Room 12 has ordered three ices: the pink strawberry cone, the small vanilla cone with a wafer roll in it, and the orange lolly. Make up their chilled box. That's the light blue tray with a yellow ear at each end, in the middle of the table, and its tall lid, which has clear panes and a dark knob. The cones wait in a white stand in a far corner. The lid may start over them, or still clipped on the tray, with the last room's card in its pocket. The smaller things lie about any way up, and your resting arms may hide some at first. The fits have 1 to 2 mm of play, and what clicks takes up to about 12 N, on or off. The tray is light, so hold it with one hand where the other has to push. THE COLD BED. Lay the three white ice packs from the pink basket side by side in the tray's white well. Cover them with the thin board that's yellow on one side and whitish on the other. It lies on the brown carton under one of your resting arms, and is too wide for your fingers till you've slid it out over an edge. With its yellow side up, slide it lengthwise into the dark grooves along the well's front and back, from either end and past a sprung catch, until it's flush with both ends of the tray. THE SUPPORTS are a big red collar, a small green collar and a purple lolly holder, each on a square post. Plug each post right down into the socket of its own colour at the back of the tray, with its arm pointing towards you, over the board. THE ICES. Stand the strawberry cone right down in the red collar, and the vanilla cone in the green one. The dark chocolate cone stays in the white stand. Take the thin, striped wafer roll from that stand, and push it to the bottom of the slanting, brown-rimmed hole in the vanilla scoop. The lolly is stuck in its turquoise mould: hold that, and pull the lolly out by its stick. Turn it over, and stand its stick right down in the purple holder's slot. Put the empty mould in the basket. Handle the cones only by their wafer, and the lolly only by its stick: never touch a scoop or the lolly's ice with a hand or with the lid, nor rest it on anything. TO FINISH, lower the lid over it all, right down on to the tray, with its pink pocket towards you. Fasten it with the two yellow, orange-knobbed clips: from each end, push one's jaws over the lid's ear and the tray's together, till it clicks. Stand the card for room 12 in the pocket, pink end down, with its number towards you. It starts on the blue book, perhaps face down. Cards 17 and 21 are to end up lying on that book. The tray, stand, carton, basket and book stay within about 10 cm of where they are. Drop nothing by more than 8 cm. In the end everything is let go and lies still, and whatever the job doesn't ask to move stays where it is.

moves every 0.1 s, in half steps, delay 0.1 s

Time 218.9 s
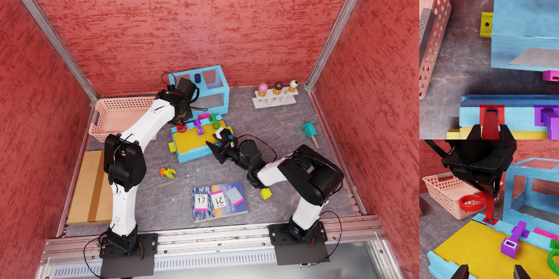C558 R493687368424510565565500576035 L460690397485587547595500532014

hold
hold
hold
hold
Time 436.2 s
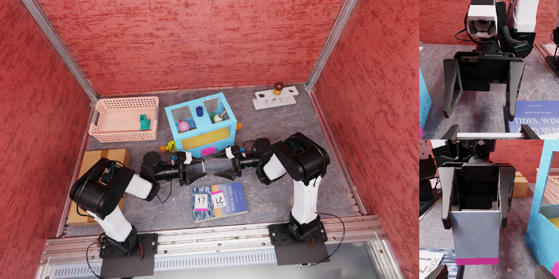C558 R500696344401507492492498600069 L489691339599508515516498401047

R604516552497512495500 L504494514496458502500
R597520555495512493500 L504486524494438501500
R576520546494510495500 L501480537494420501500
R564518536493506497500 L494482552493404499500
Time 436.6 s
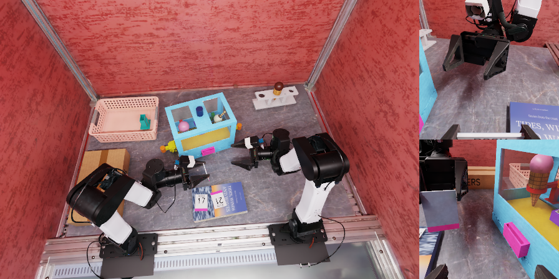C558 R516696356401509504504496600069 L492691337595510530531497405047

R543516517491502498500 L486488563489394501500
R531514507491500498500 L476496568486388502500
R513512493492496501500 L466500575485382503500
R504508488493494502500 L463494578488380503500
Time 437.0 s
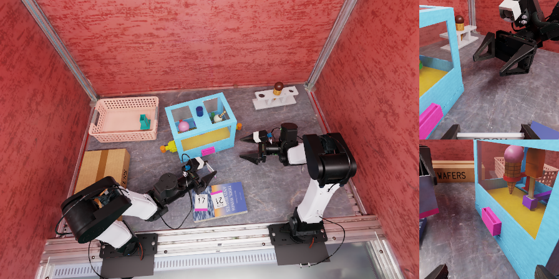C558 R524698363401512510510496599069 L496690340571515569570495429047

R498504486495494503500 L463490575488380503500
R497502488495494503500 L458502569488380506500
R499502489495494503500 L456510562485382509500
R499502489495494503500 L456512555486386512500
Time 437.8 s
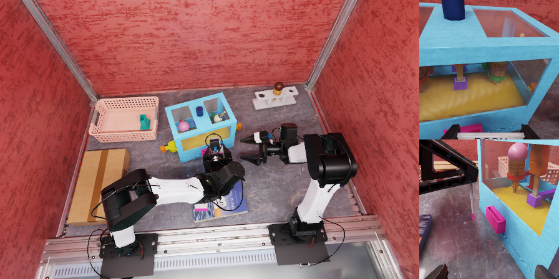C558 R524698361401511507507498600069 L500685359490524597599489513047

L438532535495468522500
L448524530498480516500
L471506518503488510500
L484498508502492507500
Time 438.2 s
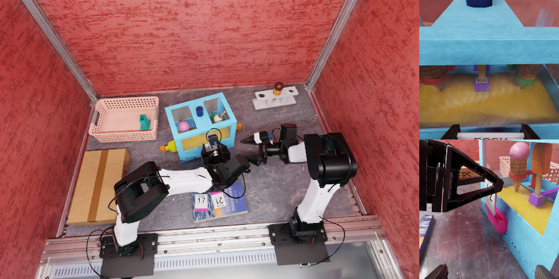C558 R524698361401511506506499600069 L494690365475526593596496527047

L488498503502494507500
L486498502501494508500
L488500503501494508500
L486500502501494508500
L489500501501494508500
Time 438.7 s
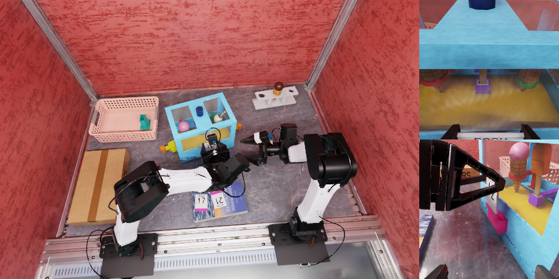C558 R524698361401511506506499600069 L493690365474525593596496528047

L492498501501496506500
L494496501
L499494502
L502494501
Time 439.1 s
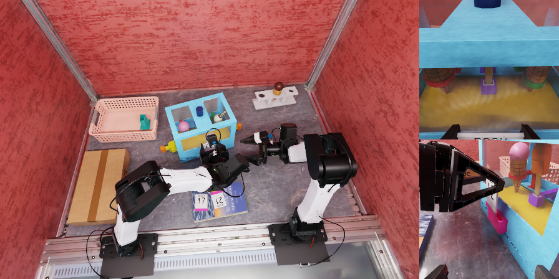C558 R524698361401511506506499600069 L492690365471524593595499530047

L502494501
L503496500
hold
hold
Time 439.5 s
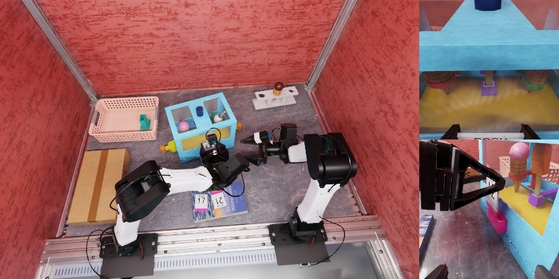C558 R524698361401511506506499600069 L492690365471524593595499530047

L499496504502500501500
L497492510504498501500
L496492512
L497496510
L499504507502498501500
L502510504
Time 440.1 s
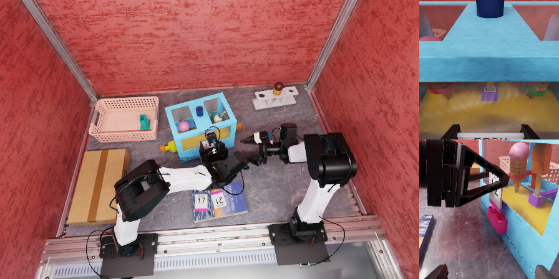C558 R524698361401511506506499600069 L491689367470523593595498531047

L502514504
L500514503
L500510503
L500506503
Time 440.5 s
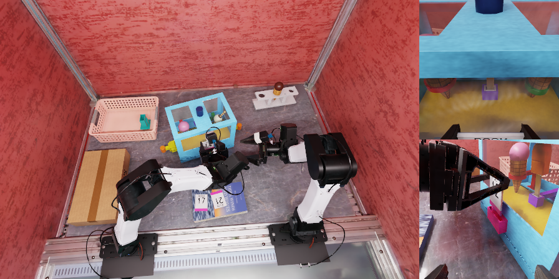C558 R524698361401511507506499600069 L491690367470523593595499532047

L502506501
L502506501
L500506500
L500504500
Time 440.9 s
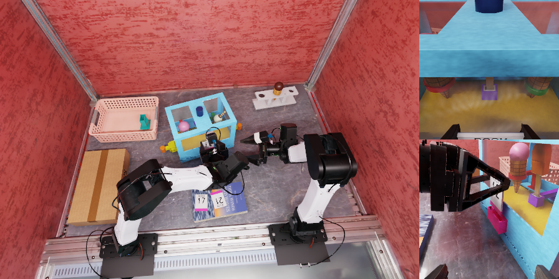C558 R524698361401511507506499600069 L491691367470522593595499532047

hold
hold
hold
L501506496503500502500
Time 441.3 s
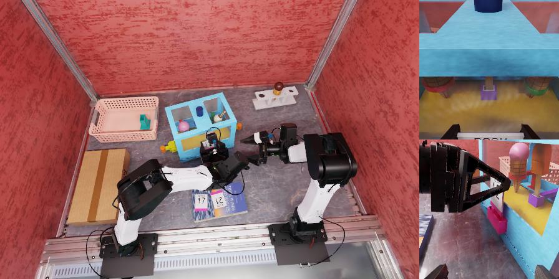C558 R524698361401511507506499600069 L492690367470522593595498532047

L503508493
L503508493
L503506493
L502508494
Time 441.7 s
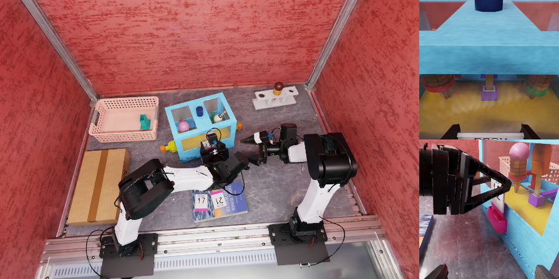C558 R524698361401511507506499600069 L491691368469521593595498532047

L502514494
L502518494
L502522494
L501522496
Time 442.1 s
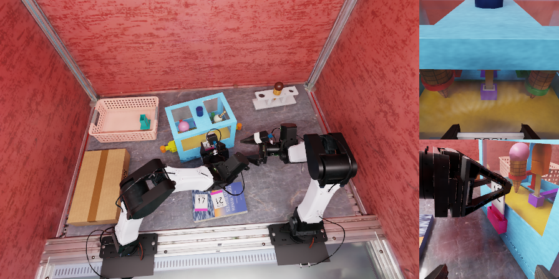C558 R524698361401511507506499600069 L492692368468520593595498533047

L501520496
L502520494
L503520493
L503520493495504503500
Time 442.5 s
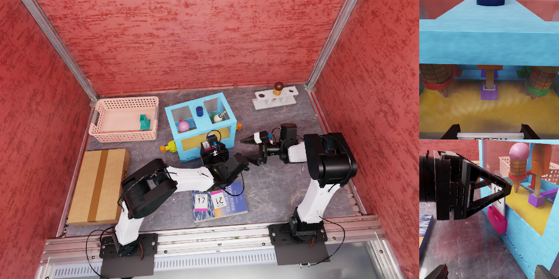C558 R524698361401511507506499600069 L491692368468519593594497533047

L503520493495504503500
L503520493495504503500
L503520493495504503500
L502520494495504503500
L501518496495504503500
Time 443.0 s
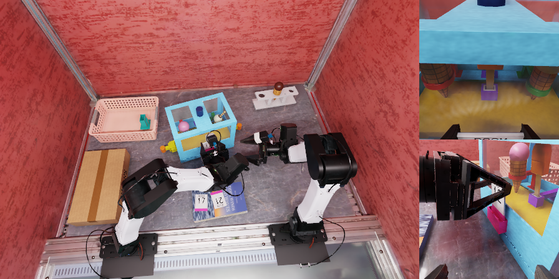C558 R524698361401511507506499600069 L491692368467518593594497534047

L500518497495504503500
L500518497493504505500
L500518497493504505500
L501516498493504505500
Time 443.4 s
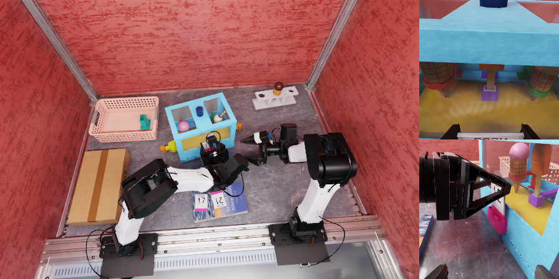C558 R524698361401511507506499600069 L491692368467517593594495534047

L500516497493504505500
L500516497493504505500
L500516497493504505500
L500516497493504505500
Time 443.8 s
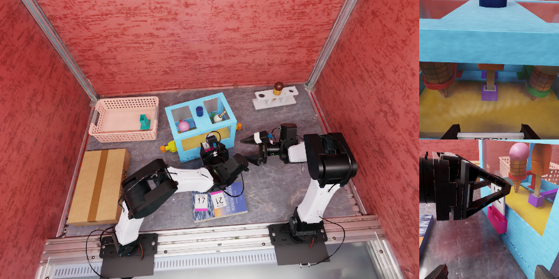C558 R524698361401511507506499600069 L491692368468517593594496534047

L500516497493504505500
L500516497493502505500
L500516497493502502500
L500514497493502502500
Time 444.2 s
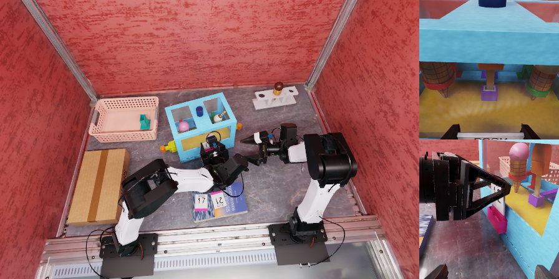C558 R524698361401511507506499600069 L491692368468517593594496533047

L500514497493502505500
L500506497493502505500
L498498499493502505500
L498488499493502505500
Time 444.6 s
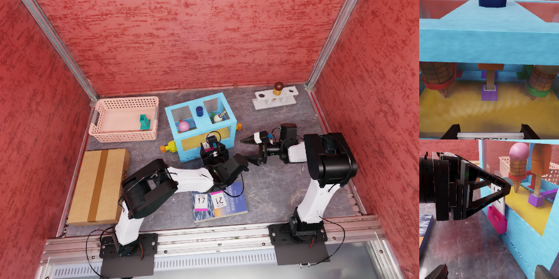C558 R524698361401511507506499600069 L491692367468517593594497534047

L498480499495502503500
L501472498494504501500
L501466498
L501466498
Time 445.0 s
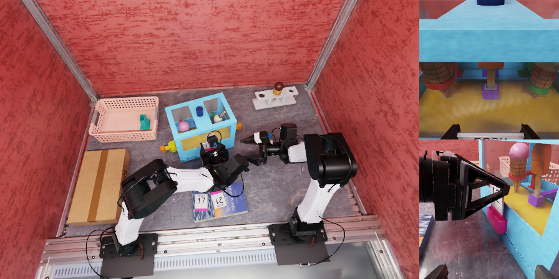C558 R524698361401511507506499600069 L491692367468519593595500532047

L503466500
L502458501505498494500
L502456501508498493500
L500454503508496493500
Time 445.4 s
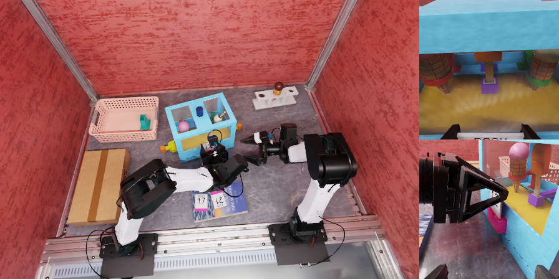C558 R524698361401511507506499600069 L491694367470522593595502531047

L500454503508496493500
L500454503508496493500
L500456503509496492500
L500458503511496493500
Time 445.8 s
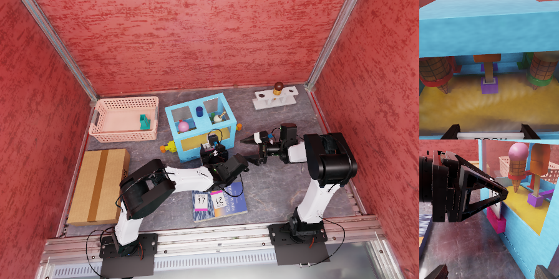C558 R524698361401511507506499600069 L491693367470524592595504530047

L500466503511496493500
L502476504509496495500
L502488504507496495500
L503494502505498497500
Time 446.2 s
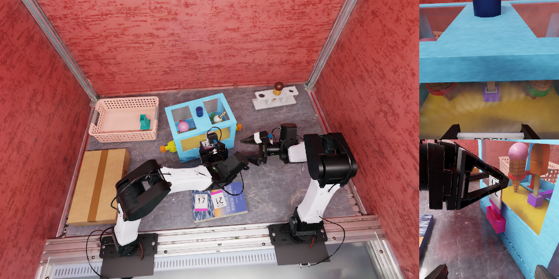C558 R524698361401511507506499600069 L491689367469521593595502532047

L503498502
hold
L502506501
L500508500
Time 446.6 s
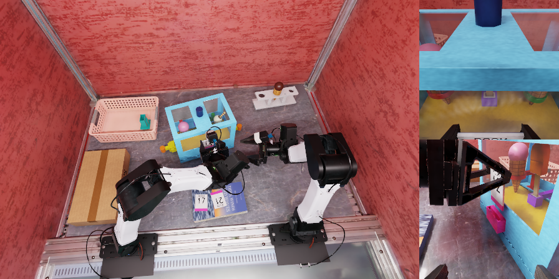C558 R524698361401511507506499600069 L491688367469520593595498532047

L498510499
L498510499
L498510499
L498510499
L498510499
L498506496496502499500
L499502492493504497500
L499506492493504497500
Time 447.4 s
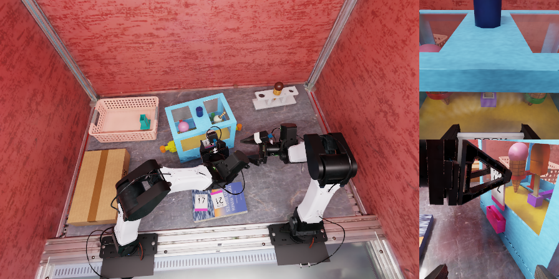C558 R524698361401511507506499600069 L491688367469520593595499532047

L501510493493504497500
L504510495495504493500
L502512497497504495500
L504514498497504495500
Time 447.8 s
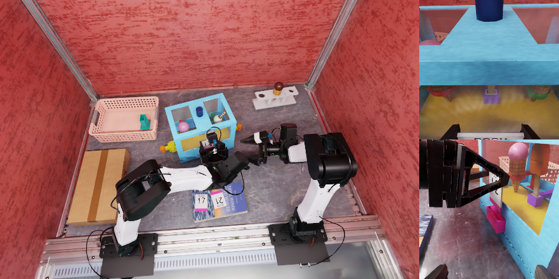C558 R524698361401511507506499600069 L491689367468521593595500532047

L504518498497504495500
L508512499498504493500
L506512499498504493500
L507512501497504495500
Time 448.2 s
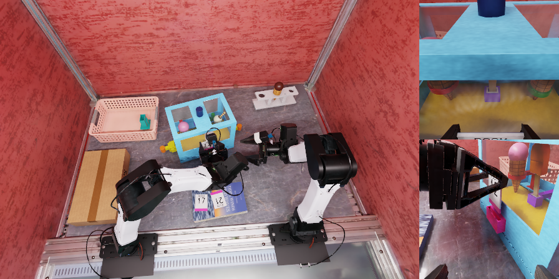C558 R524698361401511507506499600069 L490690367469521593595500532047

L507512498497504495500
L508510499497504495500
L507510501497502495500
L506510499
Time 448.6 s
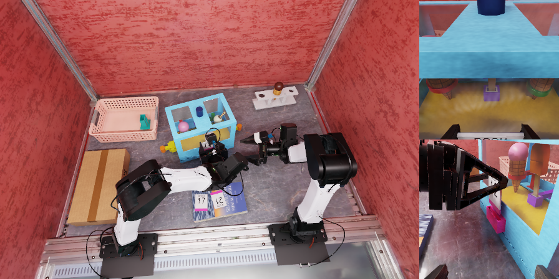C558 R524698361401511507506499600069 L491690367469522593595499532047

L504508498
L503506500
hold
hold
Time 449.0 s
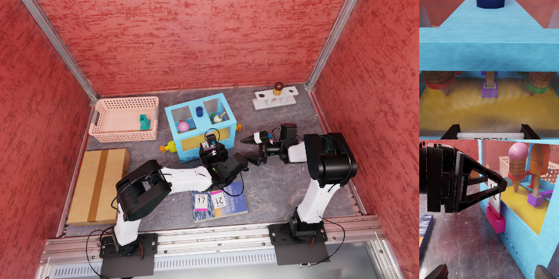C558 R524698361401511507506499600069 L491691366470523593595498531047

hold
L502494501
L503494502
L502494501
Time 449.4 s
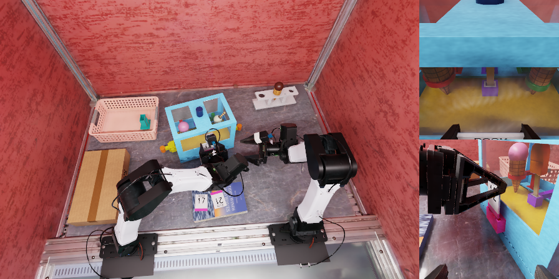C558 R524698361401511507506499600069 L491691366470524592595498531047

hold
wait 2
L496500502502500501500
L493502502
L493502502
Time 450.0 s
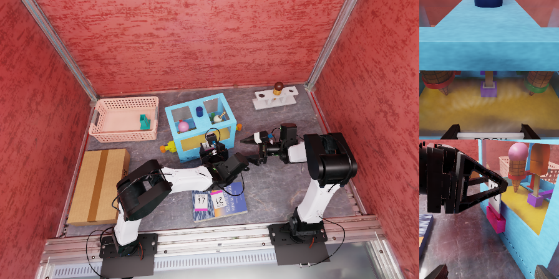C558 R524698361401511507506499600069 L492691367470523593595497531047

L493504499
L493510499501502506500
L491516498
L493518499
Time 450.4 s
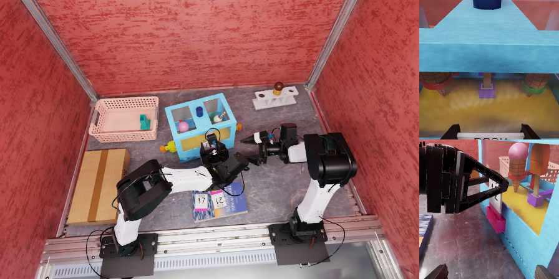C558 R524698361401511507506499600069 L492691367471523593595497530047

L494520501
L494520501
L494522501
L493518499
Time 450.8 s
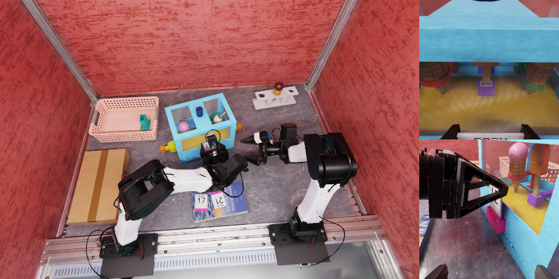C558 R524698361401511507506499600069 L492693367471522593595497530047

L491518498
L491518498498500506500
L490518497497500507500
L490518497497500507500
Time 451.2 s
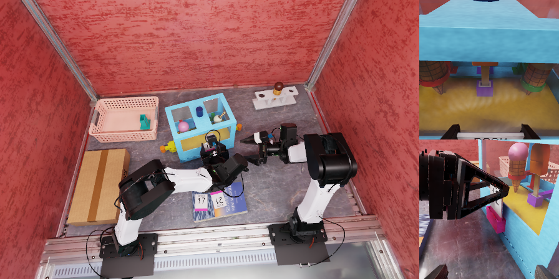C558 R524698361401511507506499600069 L492693367472522593595495530047

L490518497497500507500
L490518497497500507500
L491516498494500508500
L491516498494500508500
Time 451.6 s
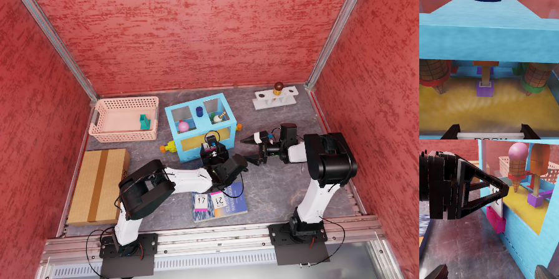C558 R524698361401511507506499600069 L492693367472521594595494530047

L493516499494500508500
L493514499494500508500
L494514498494500508500
L493514499495500506500
L494514498495500506500
L494514498495500506500
L494514498495500506500
L496512499495500506500
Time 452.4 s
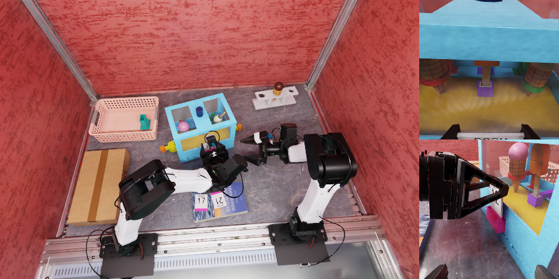C558 R524698361401511507506499600069 L492693367471521594595494530047

L496512499495502506500
L496514499495502506500
L496514499495502506500
L496504499495502506500
L496496499495502506500
L496486499495502506500
L494478498495502506500
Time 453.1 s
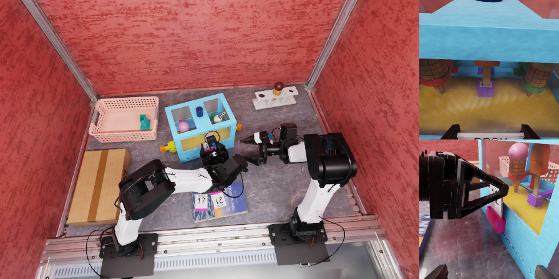C558 R524698361401511507506499600069 L492693367471521593595495531047

L494472498495502506500
L496464499
L500466500
L504456501506500492500
